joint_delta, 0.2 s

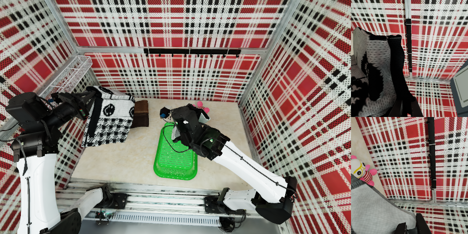R joints 56 76 86 -34 56 -61, 310 -107 423, 97 -5 -24, 23 -18 96, 9. L joints 17 58 85 -34 41 -86, 296 277 497, 91 -41 -11, 10 -3 99, 9. Camera -90 -62 862, 62 3 -79, 4 -100 0

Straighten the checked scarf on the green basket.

R500501500493499499491 L500500500500500500491
